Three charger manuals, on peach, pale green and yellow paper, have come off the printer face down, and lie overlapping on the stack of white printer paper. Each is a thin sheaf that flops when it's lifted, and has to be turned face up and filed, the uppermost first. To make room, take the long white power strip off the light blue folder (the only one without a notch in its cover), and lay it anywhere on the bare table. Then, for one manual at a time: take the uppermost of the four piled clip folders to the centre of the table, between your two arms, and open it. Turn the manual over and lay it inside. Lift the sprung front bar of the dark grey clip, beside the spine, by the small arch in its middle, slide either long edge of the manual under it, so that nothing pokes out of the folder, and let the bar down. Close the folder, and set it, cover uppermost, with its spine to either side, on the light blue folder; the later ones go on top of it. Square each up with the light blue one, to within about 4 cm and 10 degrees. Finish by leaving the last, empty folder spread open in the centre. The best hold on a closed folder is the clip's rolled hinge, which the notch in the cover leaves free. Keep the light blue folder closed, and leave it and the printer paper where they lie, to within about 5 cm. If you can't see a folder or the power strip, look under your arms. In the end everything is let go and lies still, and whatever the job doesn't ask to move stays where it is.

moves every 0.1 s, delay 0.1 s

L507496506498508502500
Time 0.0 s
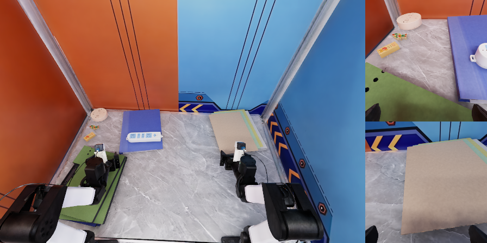C549 R566690359497537593600508501095 L407691356475535590597513522094

L513491512496516504500
L520486518495523505500
L522481521495526506500
L524483520494528507500
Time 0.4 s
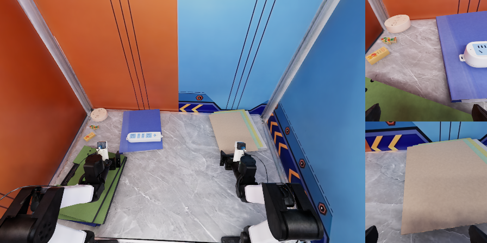C549 R566690359497537593600508501095 L411688361488537592598516507094

L526488518492529507500
L526490516491530507500
L526490515491530507500
L527492514491531507500
